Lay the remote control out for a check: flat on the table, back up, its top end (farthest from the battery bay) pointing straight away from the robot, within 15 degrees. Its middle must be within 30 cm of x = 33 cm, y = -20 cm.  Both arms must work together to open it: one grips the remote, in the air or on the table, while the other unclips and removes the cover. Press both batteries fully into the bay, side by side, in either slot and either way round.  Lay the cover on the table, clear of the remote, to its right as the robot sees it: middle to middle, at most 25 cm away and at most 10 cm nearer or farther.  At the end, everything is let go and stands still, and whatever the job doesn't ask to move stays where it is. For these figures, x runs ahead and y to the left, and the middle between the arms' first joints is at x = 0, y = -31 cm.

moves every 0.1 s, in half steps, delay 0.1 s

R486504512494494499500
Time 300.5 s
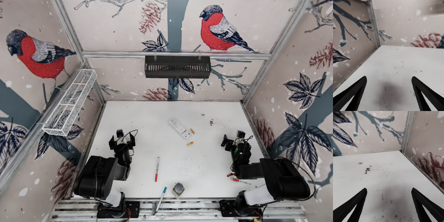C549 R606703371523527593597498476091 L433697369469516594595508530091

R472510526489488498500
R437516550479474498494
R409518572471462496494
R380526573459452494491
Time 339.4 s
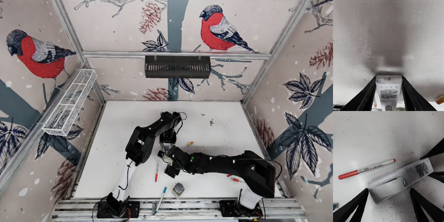C549 R505716332458584534544486589083 L503723364497599490600503499049

R522488536513614505500 L505510497
R523476540524616510500 L507510495499494498490
R527466542534616518495 L508510497499492498490
R531456545544614521495 L508510497498492497490
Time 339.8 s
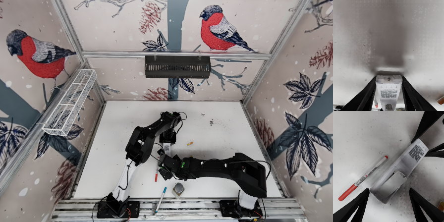C549 R504717331477585548578487561080 L503723365497599490600503498049

R531450545550606527492 L509510496498494497490
R525444529552592530495 L509510496
R518466529543566524477 L511510498
R517488542534546518479 L511510498
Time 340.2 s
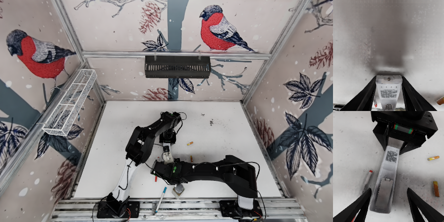C549 R505713335495572569598491516067 L502723364496599490600504500049

R521512544525528507484 L511510498
R516524538518518505494 L511510498
R513514525516510501500 L511510498
R512506514513506498500 L511510498
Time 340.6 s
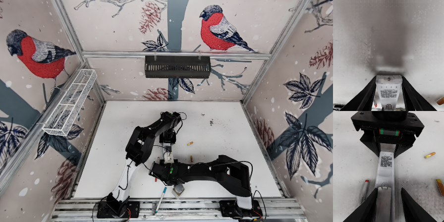C549 R506716339500566575600497502046 L502723364496599490600504500049

R513498508509506496500 L511510498
R516498509508506494500 L511510498
R517498508508504494500 L511510498
R517498508509504492500 L511510498
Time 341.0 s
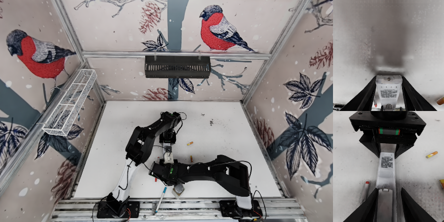C549 R505717340500565576600499502046 L502723364496599490600504500049

R516498506507504493500 L511510498
R512498504505502494500 L511510498
R509498503 L511510498
R507500500 L511510498
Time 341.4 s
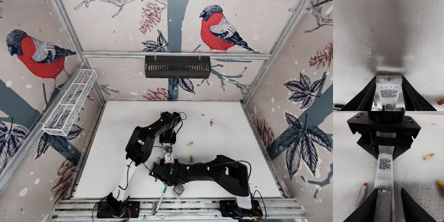C549 R506716341502563578600497500046 L502723364496599490600504500049

R504500499 L511510498
L511510498
L511510498
L511510498
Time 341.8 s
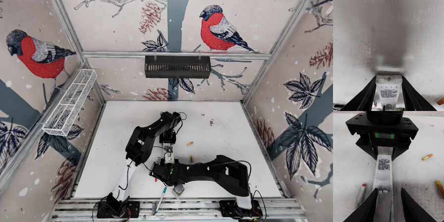C549 R507716341503562578600496500046 L502723364496599490600504500049

L511510498
R494500495 L511510498
R489500491 L511510498
R483498490 L511510498
R478496489498502501500 L511510498
R474494486 L511510498
R470494484 L511510498
R470492484499500506500 L511510498
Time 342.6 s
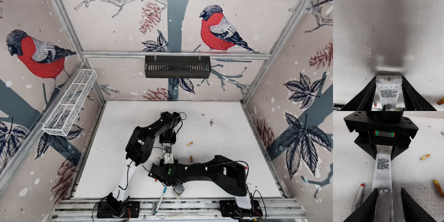C549 R507717341506562578600492498046 L502723364496599490600504501049

R469494487498498508467 L511510498
R469494487498498511467 L511510498
R476494490497498509482 L512510499
R484498491496498505490 L510510500
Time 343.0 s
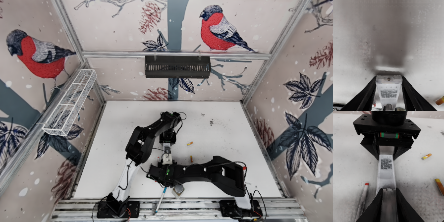C549 R505716340505561579600494497024 L502723364496599489600504502049

R484498491496498505490 L510510500
R484498491498498504490 L510510500
R485500493 L510510500
R487500492 L511510502
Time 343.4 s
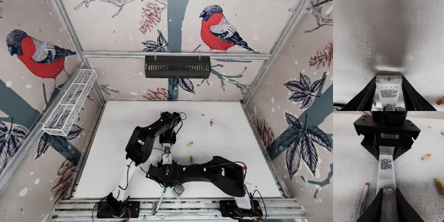C549 R505716340506561579600494497024 L502723364496599489600504502049

R491502494 L511510502
R493502497 L512510504
R496502498 L512510504
R496502498 L512510504
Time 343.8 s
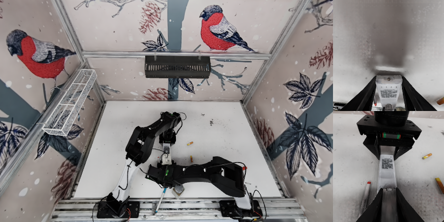C549 R504715339505561579600495498024 L502723364496599488600505501049

R496502498 L512510504
R496502498 L512510504
R497502499 L512510504
L513510505
L513510505
L513510505
L513510505
L513510505
R499500503 L513510505
R502500506 L513510505
R501498509 L513510505
R502498513 L515510504
R503494515 L515510504
R503490515 L515510504501500494490
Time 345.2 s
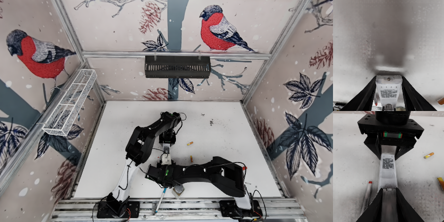C549 R503716339504562578600496498024 L502723363495599488600505500049

R507474514 L515510504501498494490
R509456513500500500490 L513510505501498494490
R538456520494502499490 L515510504501498494490
R568458529490502500490 L515510504501498494490
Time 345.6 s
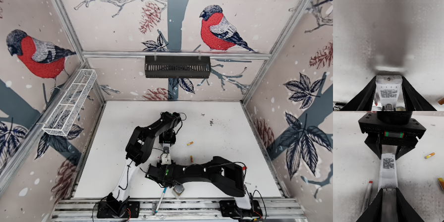C549 R503716339503563577600495499024 L502723363495599488600505500049

R570458527493502500490 L516510506503498493490
R578474529494502499490 L516510506501498494490
R567490524496500501490 L516510506501498494490
R568500519494500499490 L515510507503498493490
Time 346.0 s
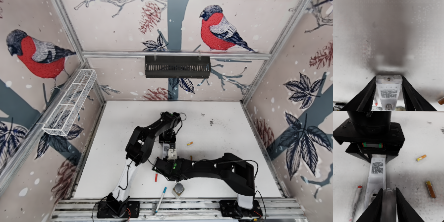C549 R512713342504568573600495499024 L502723363495599488600505500049

R548492518 L515510507503498493490
R530490518 L516510506503498493490
R517496515505500507490 L516510506503498493490
R519502514505500504490 L515510507503498493490
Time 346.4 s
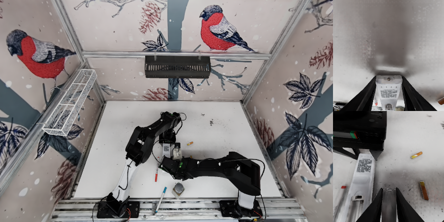C549 R518717342505571570600494500024 L502723363495599488600505500049

R517502515505502504490 L516510506503498493490
R514492517507504503490 L515510507503498493490
R514494517507504503490 L515510507503498493490
R517500515506504501490 L516510506503498493490
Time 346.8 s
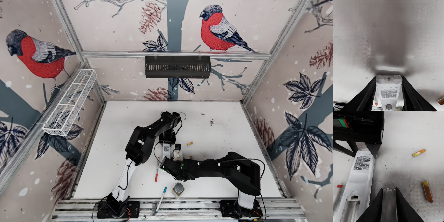C549 R518719342502572570600496500024 L502723363495599488600505500049

R519506514506504498490 L516510506503500493490
R521510512505504497490 L516510506503498493490
R519510514505504497490 L515510507503498493490
R521510512505504497490 L516510506503498493490
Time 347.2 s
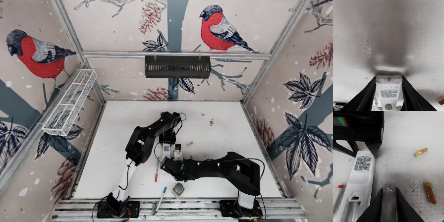C549 R518720342501571570600498500024 L502723363495599488600505500049

R521506512504504495490 L516510506503498493490
R521502512504504495516 L516510506503498493490
R521500512504504495516 L516510506503498493490
R521498512504504495512 L516510506503498493490
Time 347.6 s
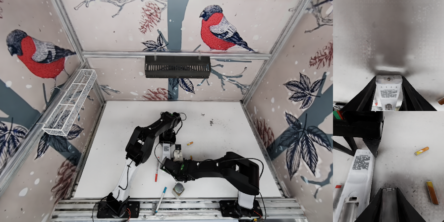C549 R518721342501571570600498500032 L502723363495599488600505500049

R521498512504504495500 L516510506503498493490
R520498511504504495500 L515510507503498493490
R516498509505502497500 L516510506503498493490
R509494506 L515510507503498493490
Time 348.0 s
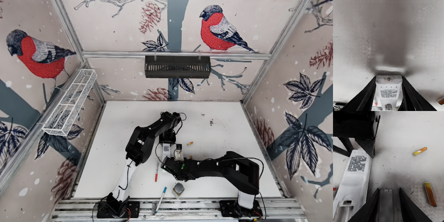C549 R520722343503572570600497499038 L502723363495599488600505500049

R503492505 L516510506503498493490
R503492505 L516510506503498493490
R502492503 L516510506503498493490
R502492503 L516510506503498493490
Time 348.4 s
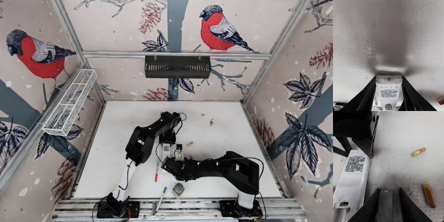C549 R521722344503571571600496500038 L502723363495599488600505500049

R501494502 L515510507503498493490
R498494501 L516510506503498493490
R498494501 L516510506503500493490
R498494501 L515510507503498493490
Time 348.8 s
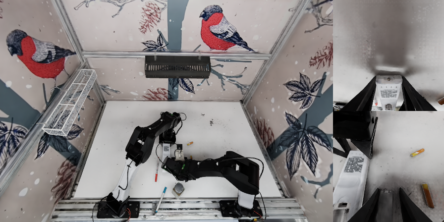C549 R521722344504570571600495499038 L502723363495599488600505500049

R498494501 L515510507503498493490
R498494501 L516510506503498493490
R497496499 L516510506503498493490
R497496499 L515510507503498493490
L516510506503500493490
L516510506503498493490
R497482499 L513510505503498493490
R497464499 L513510505504500492490
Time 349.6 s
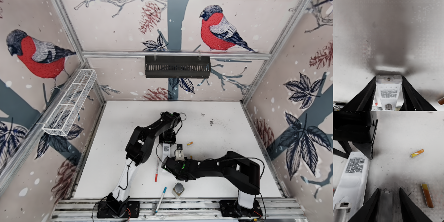C549 R521721344504570571600496499038 L502723363495599488600505500049

R505442504492490491500 L511510505503500491490
R510426508486482483500 L509510503505500489490
R518454509474466472500 L508510504505498489490
R527492504461452461500 L507510503505500489490
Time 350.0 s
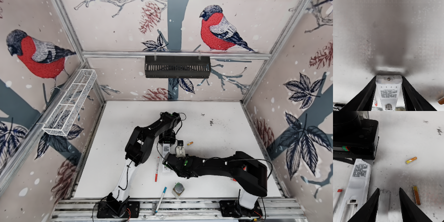C549 R522712346503570571600493502038 L502723363496599489600504501049

R534530493452436455507 L507510503503500491490
R531542486445426455507 L505510504503500491490
R525534480446418464507 L505510504503500491490
R520526476446412471500 L505510504505502489490
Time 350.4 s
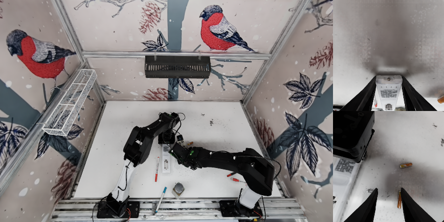C549 R530713349504582557593476527045 L501723363499599489600501502049

R515518473450406481505 L505508504504502492490
R512514468450404488500 L506508505505502494490
R510508464456400496505 L509508506504502495490
R507504461458398502500 L509508506504502495490
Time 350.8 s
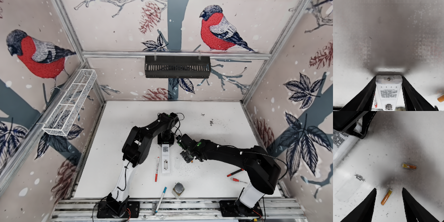C549 R536716349497592538573476564051 L501723362500599489600500502049

R503496459462396512506 L510508508504502495490
R501492456466396518500 L510508508504502495490
R498482455474398525505 L510508508504502495490
R494474456478402532500 L510508508504502495490
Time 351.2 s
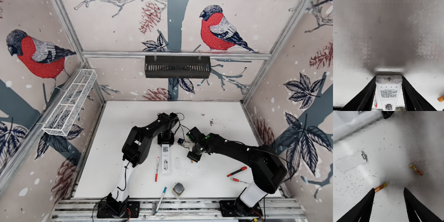C549 R541715347484597519539488591058 L501723362500599489600500502049

R488474457484418533500 L510508508504502495490
R483476461485432532500 L510508508504502495490
R476482465488452525500 L510508508504502495490
R476486468489468520500 L510508508504502495490
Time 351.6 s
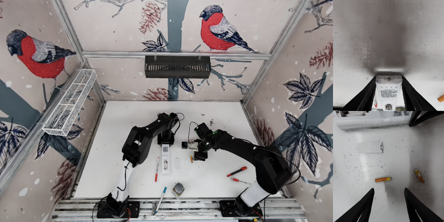C549 R543713345470595507507495600060 L501723362500599489600500502049

R475488474490480517500 L510508508504502495490
R478488479489488515500 L510508508504502495490
R481490479489490512500 L510508508504502495490
R481492479488492511500 L510508508504502495490
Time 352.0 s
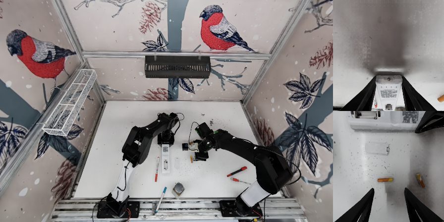C549 R542712344467594504499495600060 L501723362500599489600500502049

R483492482490494510500 L510508508504502495490
R485492489491496508500 L510508508504502495490
R488496493495498506500 L510508508504502495490
R493500497 L510508508504502495490
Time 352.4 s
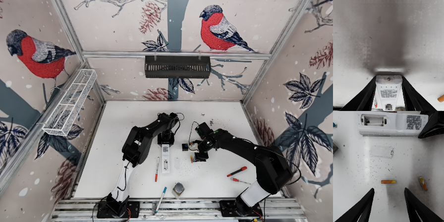C549 R541711342463593500496498600060 L501723362500599489600500502049

R497504499 L510508508504502495490
R500504500 L510508508504502495490
R501504502 L510508508504502495490
R501504502 L510508508504502495490
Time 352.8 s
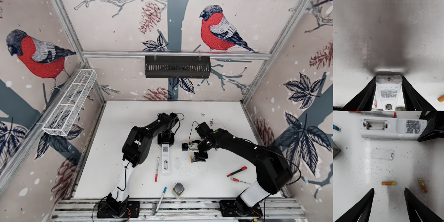C549 R540711342461592499496499600060 L501723362500599489600500502049

R501504502 L510508508504502495490
R501506502 L510508508504502495490
R503506501 L510508508504502495490
R502504499 L510508508504502495490
L510508508504502495490
L510508508504502495490
R500518500 L510508508504502495490
R498530501 L510508508504502495490
R497540499 L510508508504502495490
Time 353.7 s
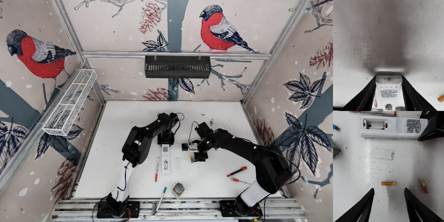C549 R540711342461592499496499600060 L501723362500599489600500502049

R499540498 L510508508504502495490
R501536497 L510508508504502495490
R499530498 L510508508504502495490
R501530497 L510508508504502495490
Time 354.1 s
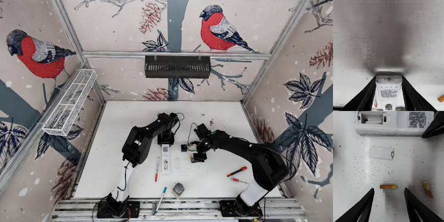C549 R540716343462592498496500600060 L501723362500599489600500502049

R499530496 L510508508504502495490
R500530493 L510508508504502495490
R500530493 L510508508504502495490
R500524493 L510508508504502495490
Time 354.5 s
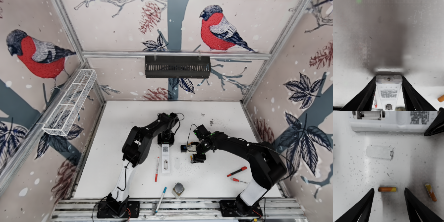C549 R539719343461592499496500600060 L501723362500599489600500502049

R500518493 L510508508504502495490
R501514494 L510508508504502495490
R502512492 L510508508504502495490
R502512492 L510508508504502495490
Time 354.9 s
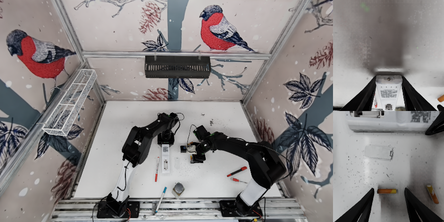C549 R539720343461592499496499600060 L501723362500599489600500502049

R503512491 L510508508504502495490
R504510492 L510508508504502495490
R502508496 L510508508504502495490
L510508508504502495490
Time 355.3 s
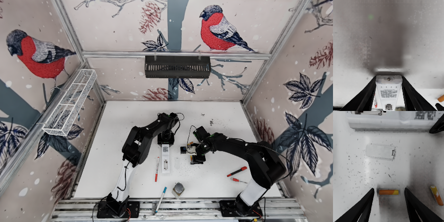C549 R539721342462592498496500600060 L501723362500599489600500502049

L510508508504502495490
L510508508504502495490
L510508508504502495490
L510508508504502495490
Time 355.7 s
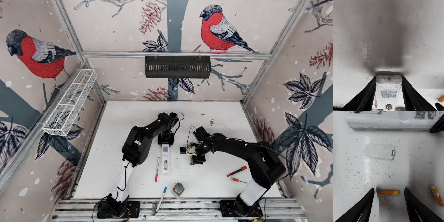C549 R539721342462592499496500600060 L501723362500599489600500502049

R502500499500498500475 L510508508504502495490
R502500499500498500475 L510508508504502495490
R502500499500498500487 L510508508504502495490
R502500499500498500494 L510508508504502495490
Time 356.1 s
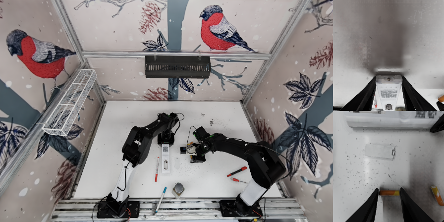C549 R539721342462592499496500600042 L501723362500599489600500502049

R502500499500500500494 L510508508504502495490
R500500500500500500494 L510508508504502495490
R500500500500500500504 L510508508504502495490
L510508508504502495490
L510508508504502495490
L510508508504502495490
L510508508504502495490
L510508508504502495490
L510508508504502495490
L510508508504502495490
L510508508504502495490
L510508508504502495490
L510508508504502495490
L510508508504502495490
L510508508504502495490
R500480500 L510508508504502495490
R499460503 L510508508504502495490
R476436504505500504500 L510508508504502495490
R450412508511500509500 L510508508504502495490
R422420507517502515500 L510508508504502495490
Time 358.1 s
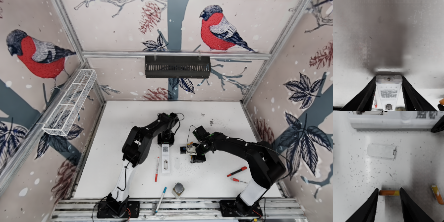C549 R538719342463593497495501600042 L501723362500599489600500502049

R410436503518504519500 L510508508504502495490
R406458504517508522500 L510508508504502495490
R429466513515510519500 L510508508504502495490
R424466513516510523500 L510508508504502495490
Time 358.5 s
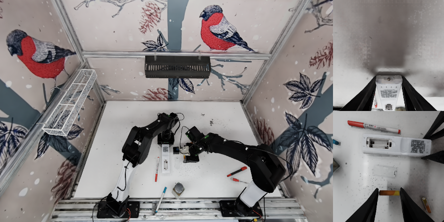C549 R526713339457590502493495600042 L501723362500599489600500502049

R418466508515510526500 L510508508504502495490
R402466499515508529500 L510508508504502495490
R417472499513508525500 L510508508504502495490
R427476499509508523500 L510508508504502495490
